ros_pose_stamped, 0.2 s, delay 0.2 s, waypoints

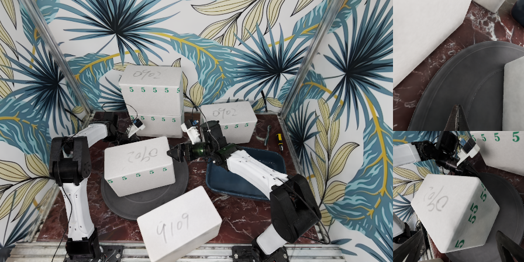R 331 10 213, 26 85 -46, 61 -52 -60, 94. L 471 200 57, 20 -71 -68, -82 -50 28, 0. Camera -109 -55 877, 63 -1 -78, 0 -100 2
right_pose: {position: {x: 0.3310, y: 0.0101, z: 0.2129}, orientation: {x: -0.826, y: -0.226, z: -0.277, w: 0.437}}
right_gripper: {position: 0.0938}
left_pose: {position: {x: 0.4713, y: 0.2004, z: 0.0572}, orientation: {x: 0.823, y: -0.400, z: 0.268, w: 0.301}}
left_gripper: {position: 0.0000}

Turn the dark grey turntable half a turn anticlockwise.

right_pose: {position: {x: 0.3317, y: 0.0103, z: 0.2122}, orientation: {x: -0.827, y: -0.229, z: -0.273, w: 0.436}}
left_pose: {position: {x: 0.4647, y: 0.1943, z: 0.0401}, orientation: {x: 0.827, y: -0.399, z: 0.254, w: 0.304}}
